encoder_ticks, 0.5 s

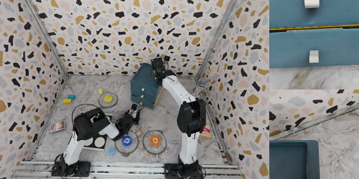R joints 19 114 105 -36 34 28, 530 -225 235, 74 -35 -58, -42 -91 1, 14. L joints -55 124 47 62 -27 -5, 358 -49 50, 89 -40 -23, -42 -91 -3, 36. Camera -139 -43 866, 64 1 -77, 2 -100 0
2265,3342,3240,1644,2438,2368,14,1422,3459,2581,2756,1735,1987,36

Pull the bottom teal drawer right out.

2266,3350,3247,1634,2443,2373,0,1416,3455,2574,2772,1726,1973,36
